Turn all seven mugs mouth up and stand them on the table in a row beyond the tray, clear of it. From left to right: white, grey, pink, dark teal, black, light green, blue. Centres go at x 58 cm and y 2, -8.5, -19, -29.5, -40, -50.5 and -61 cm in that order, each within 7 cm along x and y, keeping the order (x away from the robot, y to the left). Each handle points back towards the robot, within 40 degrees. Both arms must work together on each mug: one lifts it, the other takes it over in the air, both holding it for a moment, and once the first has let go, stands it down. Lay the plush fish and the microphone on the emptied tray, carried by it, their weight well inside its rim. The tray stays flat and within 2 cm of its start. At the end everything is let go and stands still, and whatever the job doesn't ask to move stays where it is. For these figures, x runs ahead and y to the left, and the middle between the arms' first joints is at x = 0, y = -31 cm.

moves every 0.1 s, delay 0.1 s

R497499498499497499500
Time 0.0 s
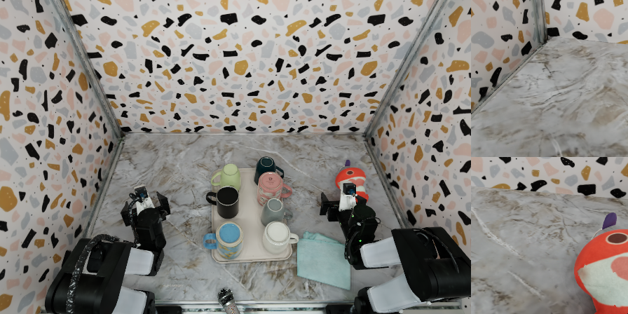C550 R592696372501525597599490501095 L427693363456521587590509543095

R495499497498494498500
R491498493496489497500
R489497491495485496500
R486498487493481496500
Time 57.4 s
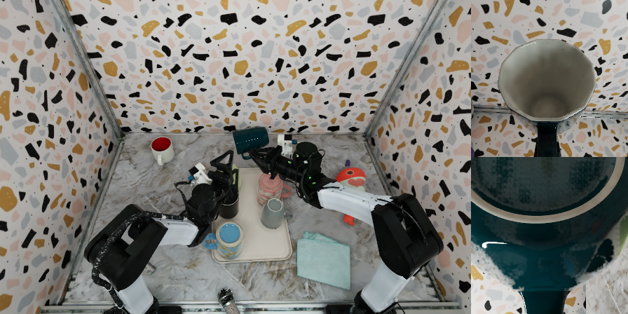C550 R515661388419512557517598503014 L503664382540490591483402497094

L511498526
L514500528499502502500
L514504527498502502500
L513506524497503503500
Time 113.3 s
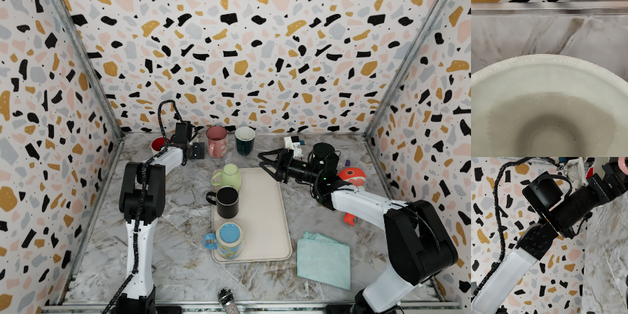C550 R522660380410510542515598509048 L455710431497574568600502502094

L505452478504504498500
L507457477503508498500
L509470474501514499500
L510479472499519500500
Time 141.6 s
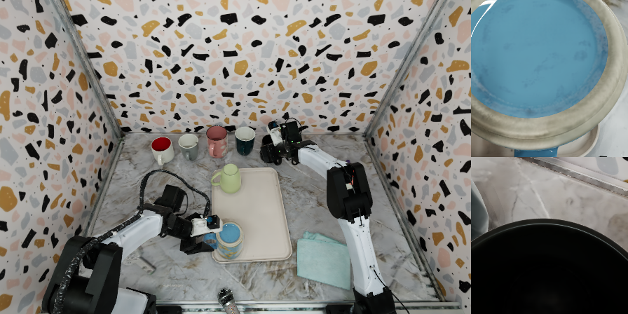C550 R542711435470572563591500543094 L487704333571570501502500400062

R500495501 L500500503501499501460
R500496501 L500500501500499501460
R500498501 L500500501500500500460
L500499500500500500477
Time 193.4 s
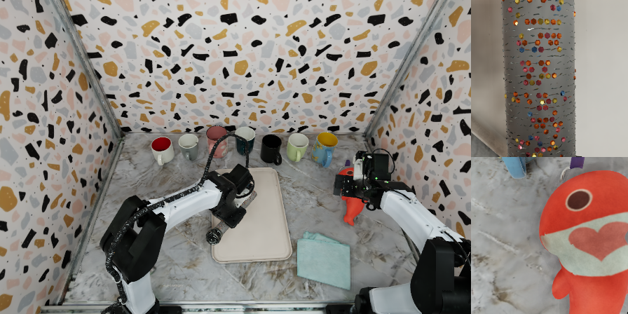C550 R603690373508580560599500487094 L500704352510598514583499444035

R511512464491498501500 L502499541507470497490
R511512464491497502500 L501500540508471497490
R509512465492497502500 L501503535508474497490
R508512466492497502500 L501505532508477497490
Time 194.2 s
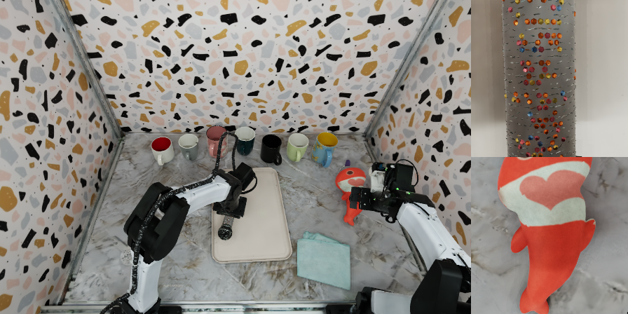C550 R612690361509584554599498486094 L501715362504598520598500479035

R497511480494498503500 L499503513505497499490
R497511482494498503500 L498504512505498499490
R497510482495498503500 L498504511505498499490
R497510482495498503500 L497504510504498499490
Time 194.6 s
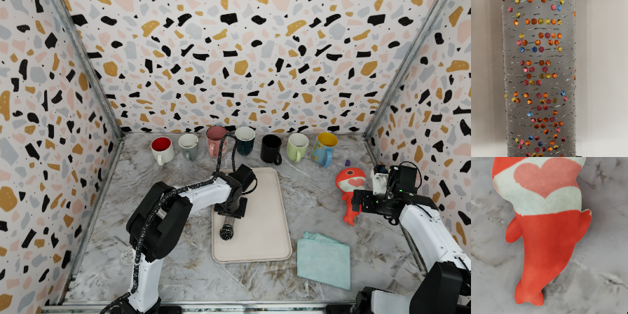C550 R613691360508584553599498487094 L501718363504598520598500479035

R497510482495498503500 L498503511504498499490
R497510483495499503500 L498505510504498500490
R496510483495499503500 L498505509504498500490
R495510484495499503500 L497504507503498500490
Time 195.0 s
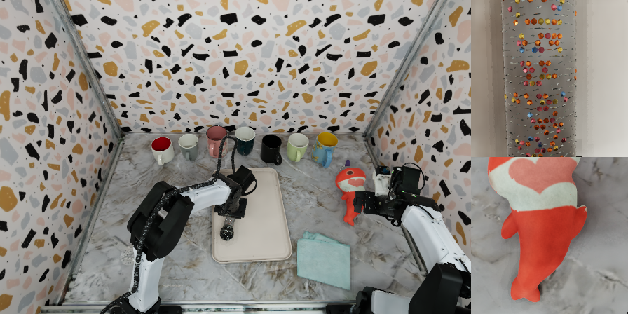C550 R614691358508585553599498487094 L501720364505597523598499480035

R495510485495498503500 L496502506
R495510486495498503500 L496502505
R495510486495499503500 L496502505
R494510487496499503500 L496502505
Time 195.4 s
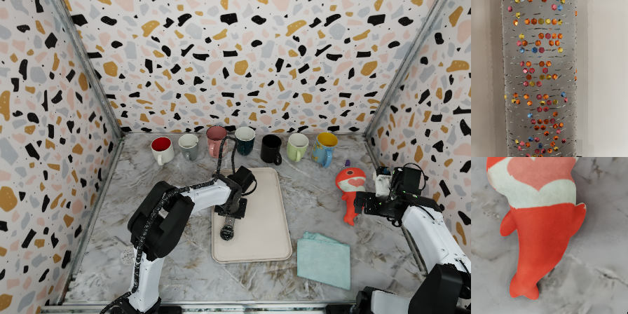C550 R614691357508585552599499487094 L501720364505597523598499480035

R495509488496499502500 L496502505
R497505492 L496502505
R499502497 L496502505
L496502505
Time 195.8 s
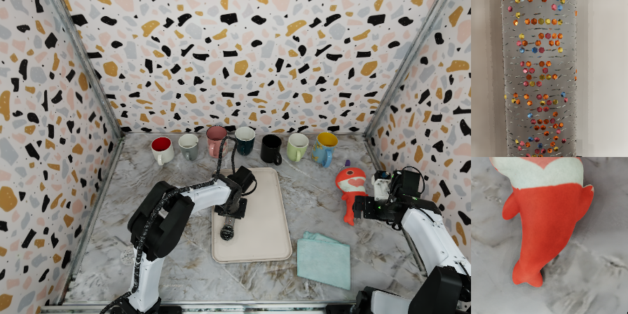C550 R612693354506587549599500488094 L501720364505597523598499480035

L496502505
L496502505
R498510507501502500500 L496502505502499501526
R496519513501504500500 L496502505502499501526
R496528519501505500500 L496502505502499501523
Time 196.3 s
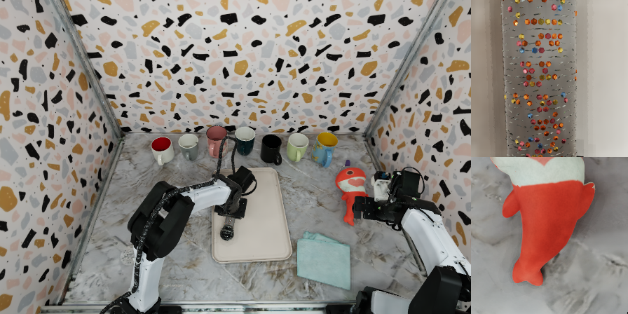C550 R612695354506587548599500488094 L501720364505597523598499480059

R498530523501506500500 L496500505
R502529525503506499500 L497499504
R505527525505505498500 L498499503
R505516520505504498500
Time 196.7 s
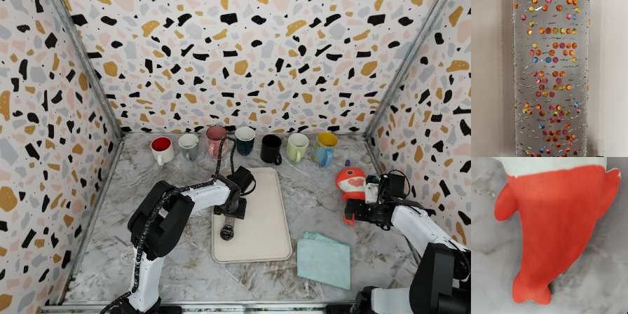C550 R611707358505589545599502485094 L500720365504597524598500481059

R504514519505503498500
R504512519505502498500
R503516517504502498500
R502513513503502498500
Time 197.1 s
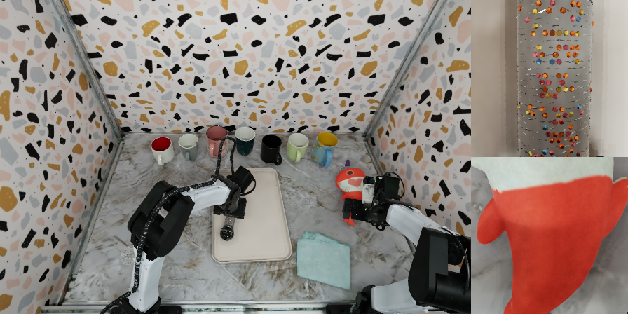C550 R612712362506588547599501484094 L500720365504597524598501481059

R501510512503502498500
R501508513503501498500
R501509511502501499500
R501510509
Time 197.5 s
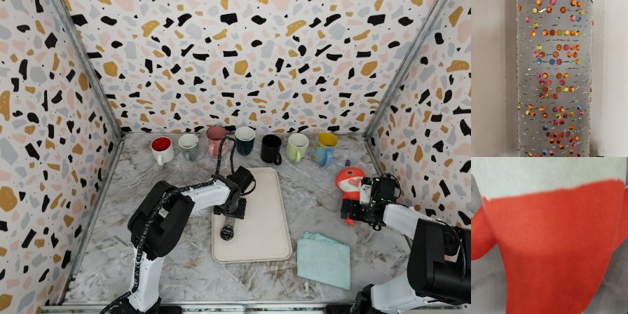C550 R612715364507588547599501484094 L500720365504597524598501481059

R501510509
R501510509
R501510508
R501507507
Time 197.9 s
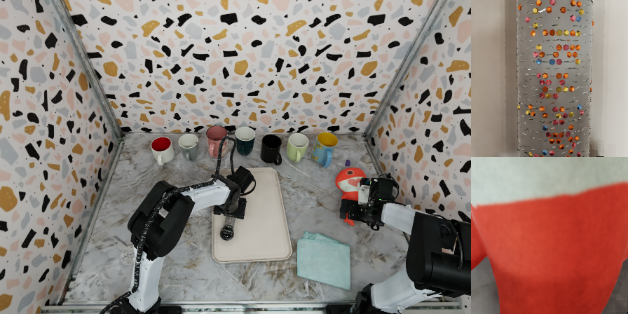C550 R613718365507588547599501484094 L500720365504597524598501481059

R501504506
R501503505
R501503504
R500503503
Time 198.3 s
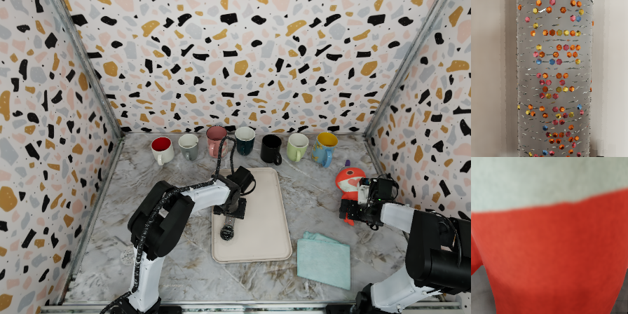C550 R613718366507587548599501484094 L500720365504597524598501481059

R500503503
R500501502501501499460
R500500502501501500460
R500500501500501500460
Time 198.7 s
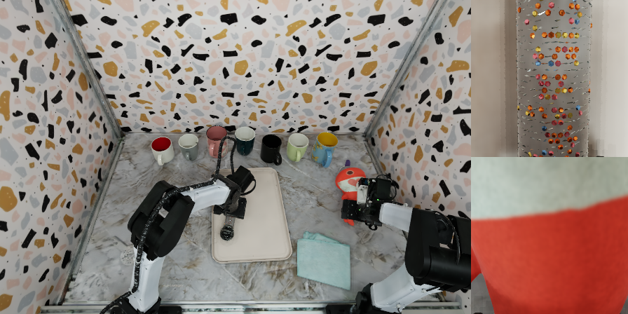C550 R613719366508587549599500483055 L500720366504597524598501481059

R500500500500501500460
R499500500500500500460
R499500500500499500460
R499500500500499500460
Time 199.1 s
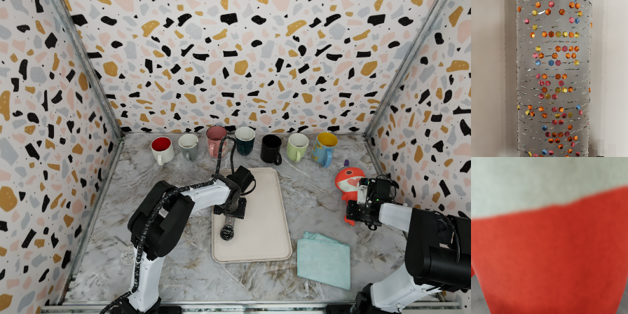C550 R613719366509587548598500482043 L500720366504597524598501481059

R499500500500499500460
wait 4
R499487500 L500489498
R499475501 L500479497
R499454501 L499468495
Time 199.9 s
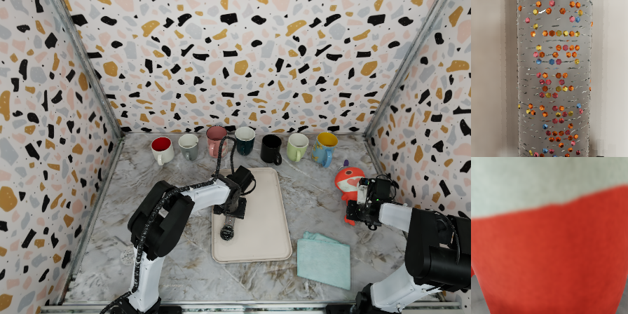C550 R613718366509587548598500482043 L500719365503597523598501481059

R500435502 L499458494
R493432500504500500490 L496456494
R485441492504501500490 L493458494
R478457483 L491465493
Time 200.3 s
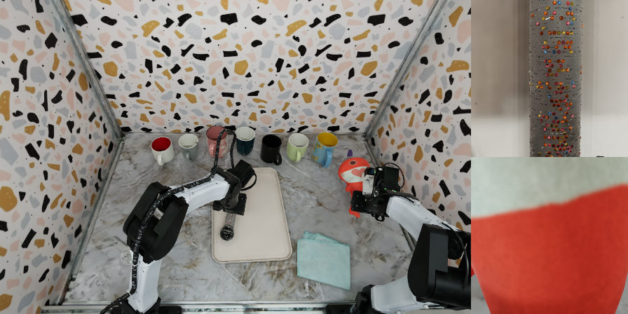C550 R610701367508586551599500484043 L500710365504597524598501481059

R473469480500503501490 L486472493
R471471483501504500490 L484474495
R469470485503505500490 L484473496
R480475489504506500490 L489477496
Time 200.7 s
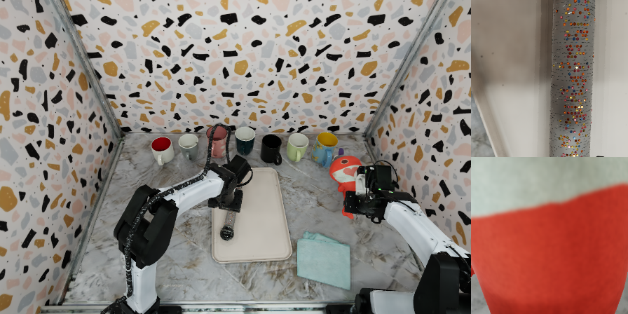C550 R598695360505587549599501488042 L495705364502597523598502482059

R480479490504506500490 L489479495
R476483491504506500490 L487480495
R469484490504506499490 L484480494
R475486492503506500490 L486482494
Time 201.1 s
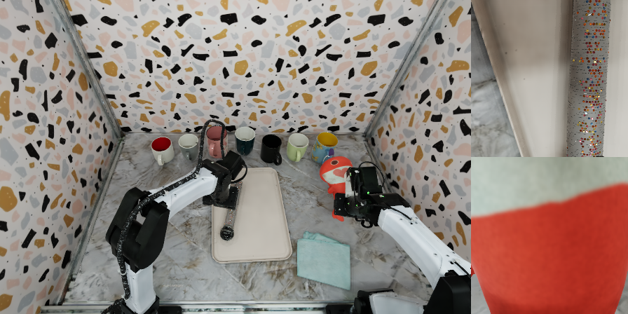C550 R587692356504587550599501490042 L491701364502597524598502482059

R478489494503507500490 L486484492
R476490495504508500490 L484488491
R470490496504507499490 L481488490
R475491499504506500490 L484490490
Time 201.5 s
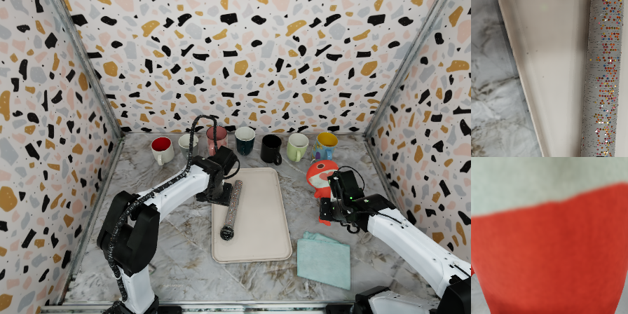C550 R575693352503587549600501492042 L486697365503597525598502482059

R477493501504507500490 L485491490
R475492503505508500490 L485492489
R468492503505507499490 L482492489
R473491505505506500490 L485492490
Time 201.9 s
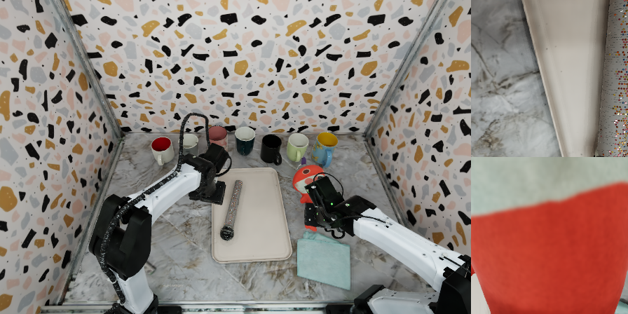C550 R564696349504588547600500493042 L481695365503597524598502482059

R475492505506507500490 L487492490
R474494505506507500490 L488493490
R469496506506506500490 L486493490
R473495506506505501490 L489494490
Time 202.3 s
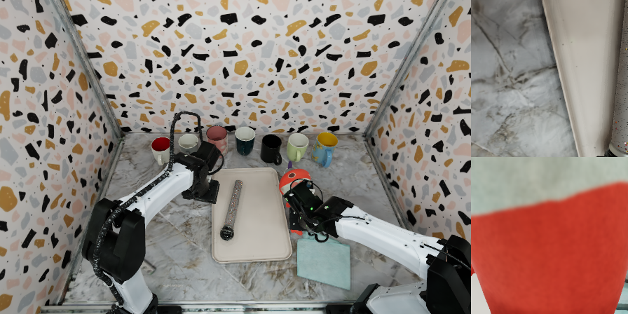C550 R553699347504589546600499494042 L476693364503597524598502482059

R473496508506506501490 L494495490
R470497509507506501490 L499498490
R464499510507505501490 L500499491
R470497509507505501490 L500499491
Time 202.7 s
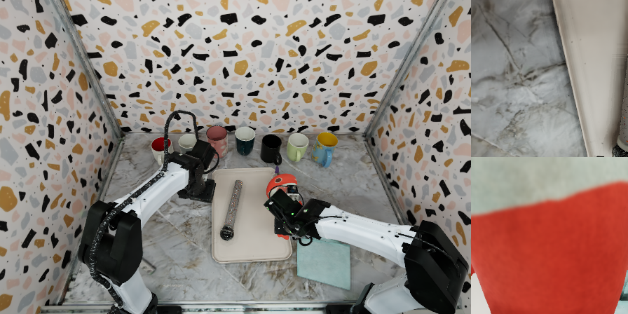C550 R543703345504589544600498495042 L475692364503597524598502482059

R473500510507506502490 L500498492
R474502510507506502490 L500497494
R473504510507505501490 L501497497
R481507510506504501490
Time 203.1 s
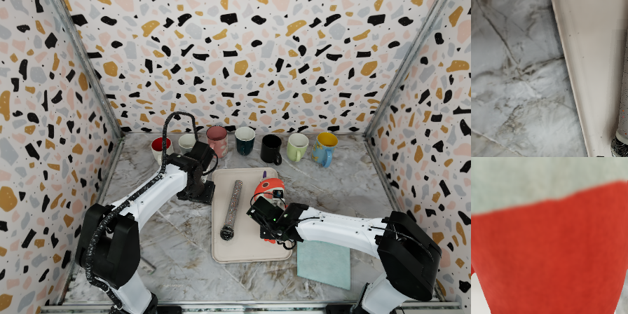C550 R534709344504590544600498495042 L475691362505597524598500481059

R491506513507505501490
R498505514507505501490
R502502513507505500490
R505504511506504499490
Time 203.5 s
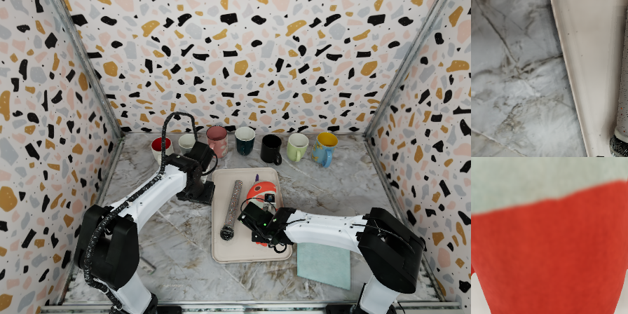C550 R529713344502589545600501495042 L475691362505597524598500481059

R507504509506504498490
R507505509505504498490
R507505509505504498490
R507505509505504498490
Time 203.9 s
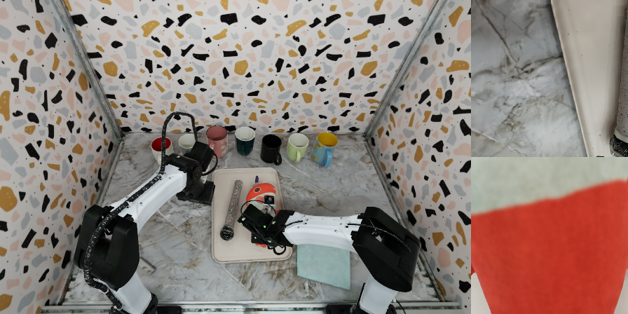C550 R529715344502589545600501495042 L475691362505597524598500481059

R507504509505504498490
R507504508505504498490
R507503507504504497490
R508501506503504497490
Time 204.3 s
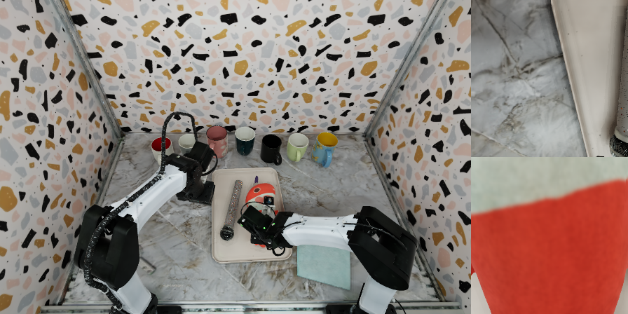C550 R529717345501588547600502494042 L475691362505597524598500481059

R509500505503504497490
R509499505503503497490
R509499505503503497490
R509499505503503497490
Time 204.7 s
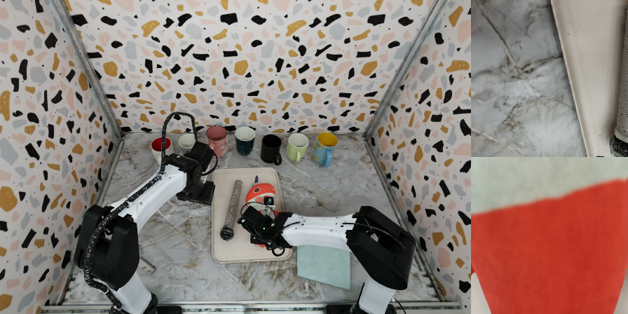C550 R529717346501588548600502494042 L475691362505597524598500481059

R508499504502503497490
R507499503502503497490
R506500502501502498490
R505500501
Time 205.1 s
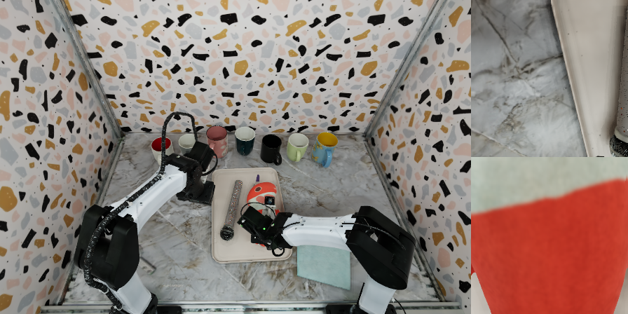C550 R530717346504587549600501492042 L475691362505597524598500481059

R503500501
R502500501
hold
hold
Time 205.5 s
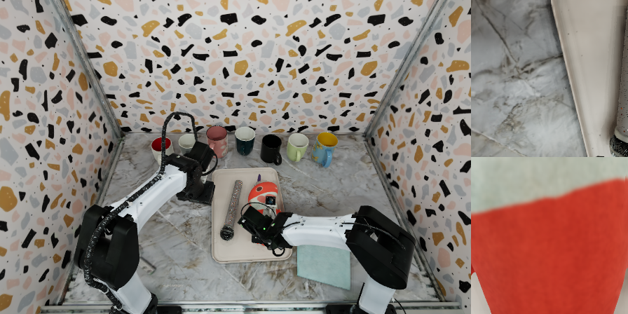C550 R531717347505587550600500491042 L475691362505597524598500481059

hold
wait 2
R499499500500500500527
R499500500500500500527
R499499500500500500523
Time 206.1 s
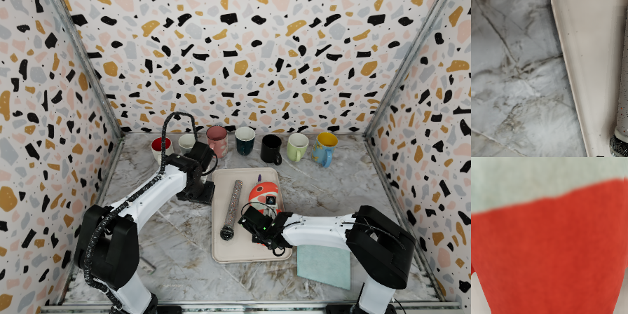C550 R531717347505587550600499491067 L475691362505597524598500481059

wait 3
R498500499
R498500500
R498490497
R497480494
R497468491
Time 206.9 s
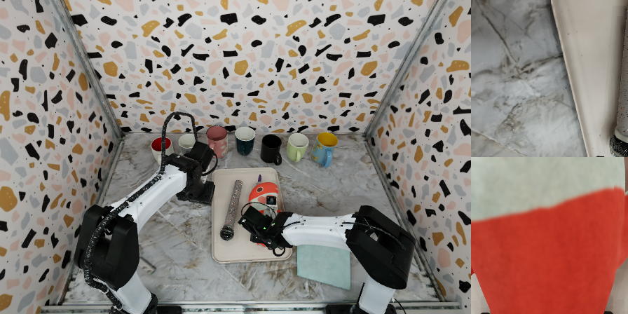C550 R532717346507587549599498490067 L475691362505597524598500481059

R497458490
R505455487
R515458485
R529464482
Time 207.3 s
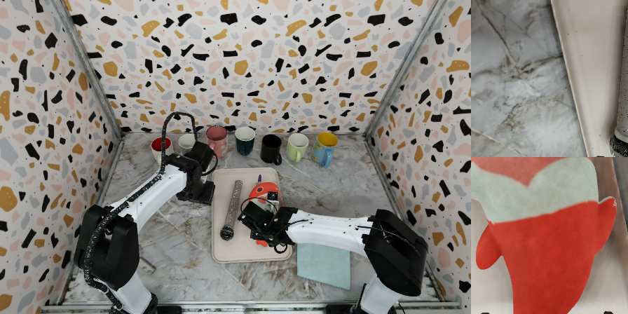C550 R532705344505587550599500490067 L475691362505597524598500481059

R538469481
R542477481
R540485483498498497500
R535491487497498496500
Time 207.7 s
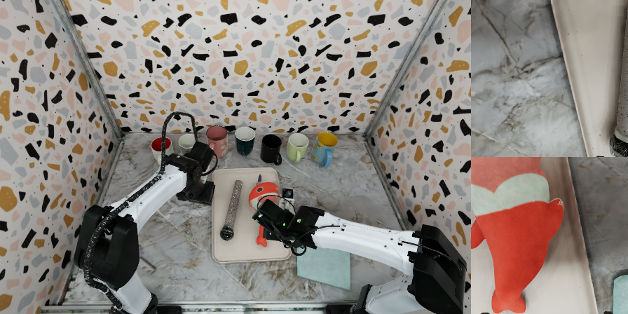C550 R542694340504586551599503489067 L475691362505597524598500481059

R525496489497497497500
R520498490497497497500
R517499490498497498500
R516499490498497499500
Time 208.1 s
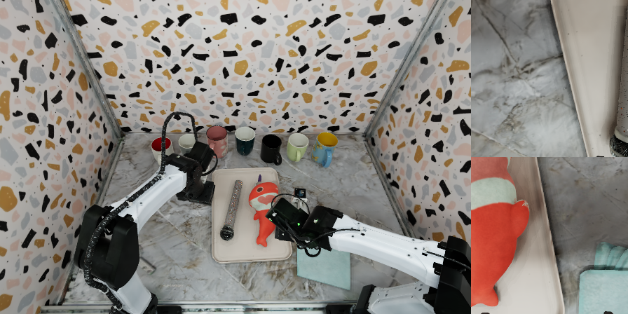C550 R549692338506586551599500489067 L475691362505597524598500481059

R514499491498497499500
R512499492498497499500
R511500493498497500500
R511501492498497500500
